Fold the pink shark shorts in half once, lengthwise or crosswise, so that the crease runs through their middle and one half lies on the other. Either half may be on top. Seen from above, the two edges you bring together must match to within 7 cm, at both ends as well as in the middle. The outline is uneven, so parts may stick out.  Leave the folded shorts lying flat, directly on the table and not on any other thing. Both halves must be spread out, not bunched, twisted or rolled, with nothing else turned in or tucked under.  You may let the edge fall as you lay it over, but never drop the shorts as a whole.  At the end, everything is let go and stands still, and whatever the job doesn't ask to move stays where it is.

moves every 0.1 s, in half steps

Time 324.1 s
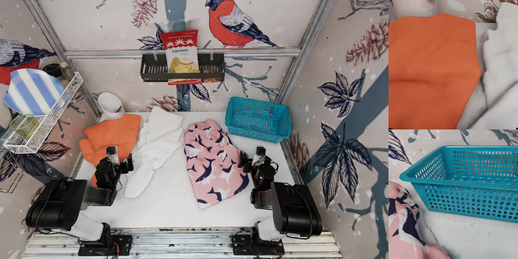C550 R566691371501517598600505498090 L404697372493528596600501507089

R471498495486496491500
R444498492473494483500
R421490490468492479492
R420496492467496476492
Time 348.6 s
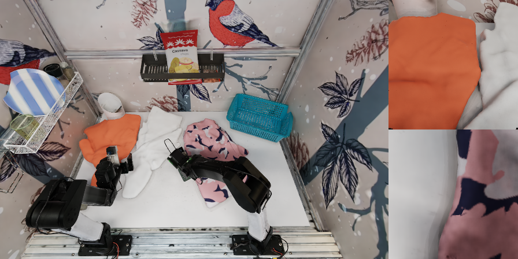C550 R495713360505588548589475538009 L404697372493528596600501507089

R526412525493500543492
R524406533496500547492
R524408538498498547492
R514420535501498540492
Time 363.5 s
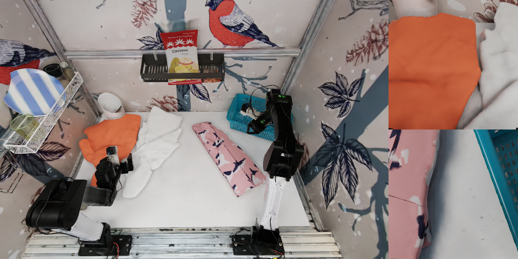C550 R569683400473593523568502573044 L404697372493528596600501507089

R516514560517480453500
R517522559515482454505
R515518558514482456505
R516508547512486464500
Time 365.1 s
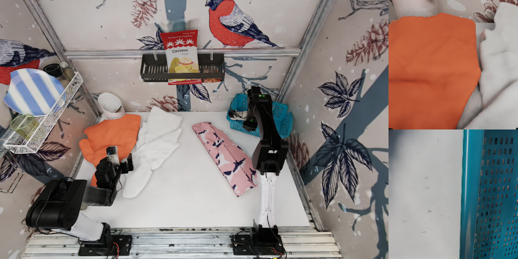C550 R571690411511596527537470588048 L404697372493528596600501507089

R503502517506502496500
R500496513505502498500
R498496508
R497496507
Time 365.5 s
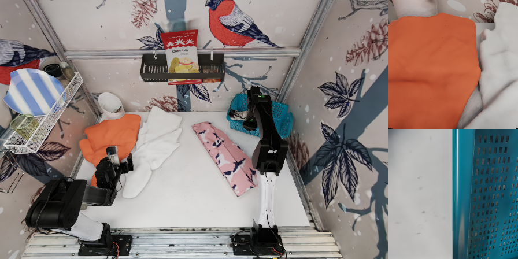C550 R571690412513595529537468587048 L404697372493528596600501507089

R497494505
R497496503
hold
R498502495
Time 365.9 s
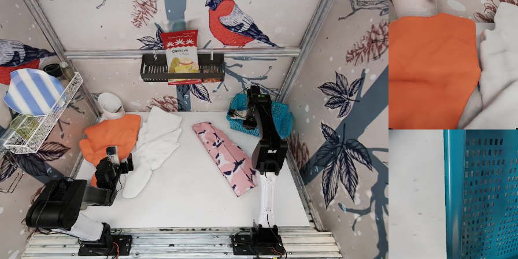C550 R571689413513594530537467587048 L404697372493528596600501507089

R500502496
R500502496
R500502496
R500502496
R500502496
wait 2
R503516503
R505530509
R507542514500500500495
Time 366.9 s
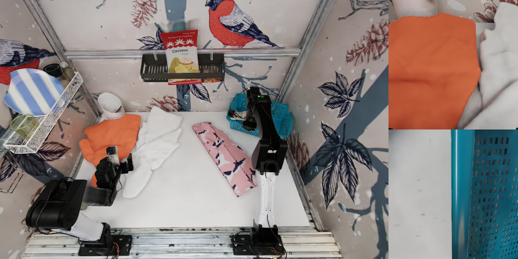C550 R571691413513595529537469587048 L404697372493528596600501507089

R510550522502500501495
R512552527504498502495
R513552530
R508536526504498502495
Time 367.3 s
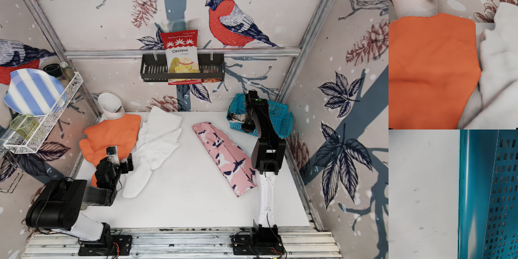C550 R571699415513595528537469588042 L404697372493528596600501507089

R507522519504498500495
R507508514504498500495
R507498514506498501495
R508496512504498500495
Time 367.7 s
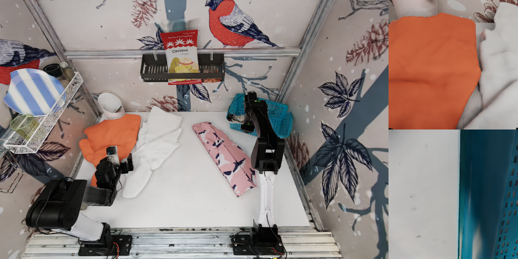C550 R571701416513595528537469588035 L404697372493528596600501507089

R507496510504498500495
R507498508504498502495
R506498507504498502495
R505498504502500501495
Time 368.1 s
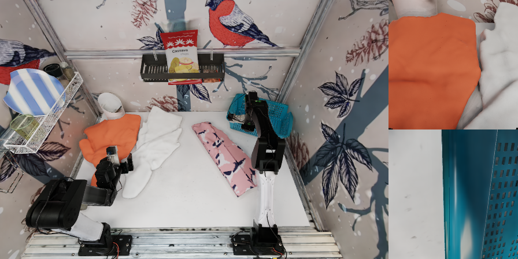C550 R572701417512595530537468587028 L404697372493528596600501507089

R502500501500500500495
R500500500500500500495
R497500501500500500495
R498500499500500500495
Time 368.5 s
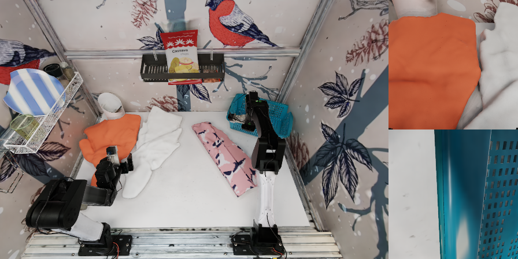C550 R572701417512595530537468587021 L404697372493528596600501507089

R498500499500500500495
R498500499500500500495
R498500499500500500495
R498500499500500500495
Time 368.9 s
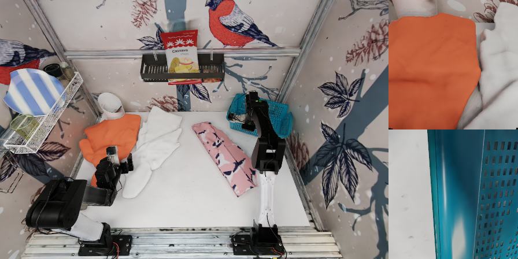C550 R572701417512594530537467587015 L404697372493528596600501507089

R499500497498500499495
R499502497497500501495
R500502496497500501495
R500502496497500501495
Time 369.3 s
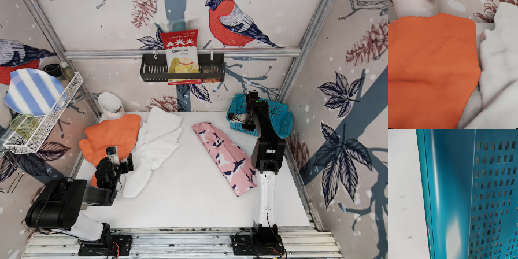C550 R572700417512594531537467587013 L404697372493528596600501507089

R500502496498500499495
R500502496498500499508
R500502496
R497502488498496499500
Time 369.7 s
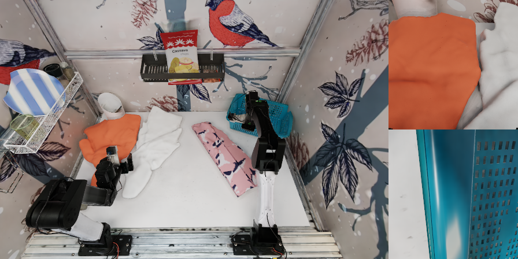C550 R572701417512594531537467587013 L404697372493528596600501507089

R496502480498492499500
R495502473497488501500
R492500470497486501500
R493500468497486501500
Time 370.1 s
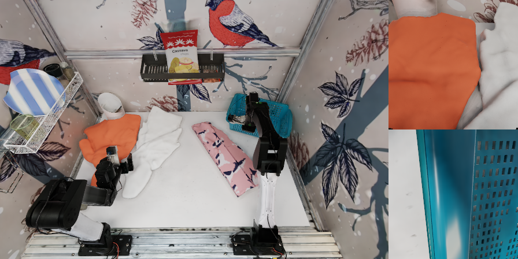C550 R572701415512594532533466588013 L404697372493528596600501507089

R493500468497486501500
R494498471497488501500
R493498472497488503500
R494498471497488503500
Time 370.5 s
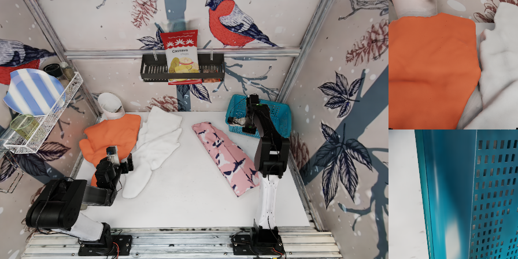C550 R571701413511594533529466590013 L404697372493528596600501507089

R492498470497488503500
R492498474497492503500
R494496480497494503500
R497498483
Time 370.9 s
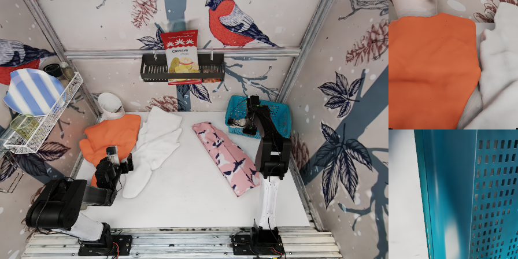C550 R571701411510594533526466590013 L404697372493528596600501507089

R496496485
R497498483
R496496485
R496498485
R496498489
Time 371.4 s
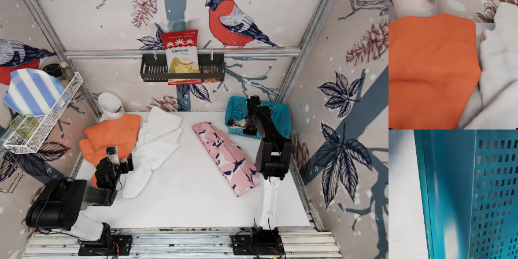C550 R571701410508594532524467591013 L404697372493528596600501507089

R497498492
R500498496
hold
hold
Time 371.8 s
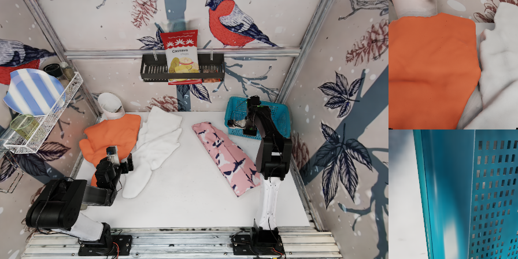C550 R570701409508595532524468591013 L404697372493528596600501507089

hold
hold
hold
hold
R502498501500502500533
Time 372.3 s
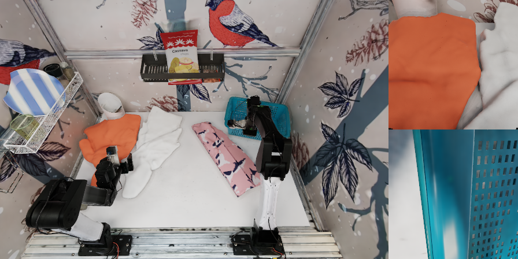C550 R570701409507595531524469592020 L404697372493528596600501507089

R502498501500502500533
R504496506503502499518
R504492515508502497500
R505492518510502498500
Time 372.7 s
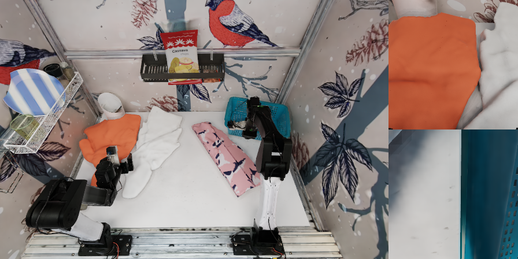C550 R570702407507596528525472593045 L404697372493528596600501507089

R503492517508500497500
R502468505508500497505
R499444493505500498505
R496412480505500498507
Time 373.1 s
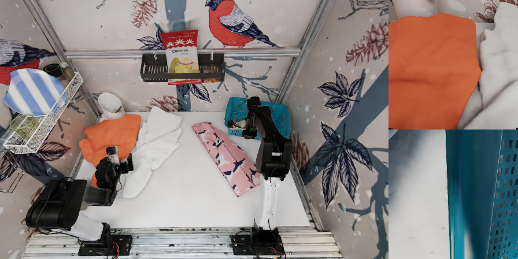C550 R570700407507596529525471592050 L404697372493528596600501507089

R493384472505500498505
R496378452
R501388428
R503424422
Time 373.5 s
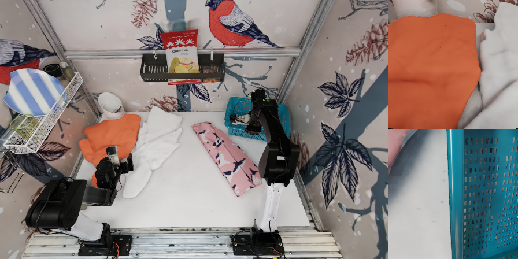C550 R570682401507594534525466590053 L404697372493528596600501507089

R506460435495500497500
R509488456492500498500
R509504467492498498500
R507502470494498499500
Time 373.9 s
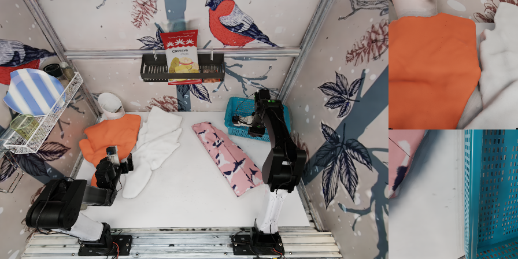C550 R571679394507595532527468591053 L404697372493528596600501507089

R506492474
R504482478
R504480478
R501486478
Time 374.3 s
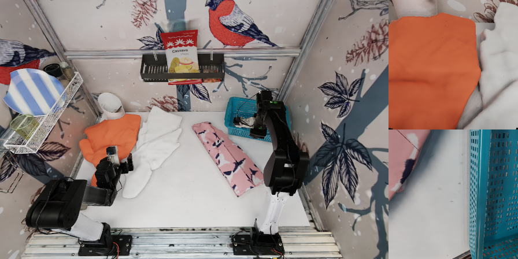C550 R572678391508595532527467590053 L404697372493528596600501507089

R500490485
R499496488
R498498490
R498498490
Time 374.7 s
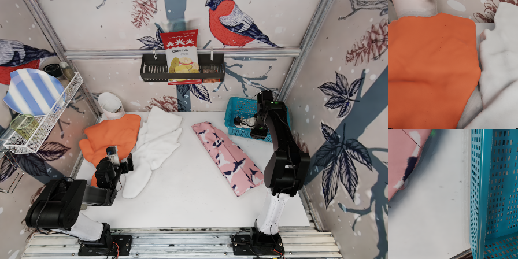C550 R572677390508595531527468591053 L404697372493528596600501507089

R497496492
R498494495
R498496495
hold
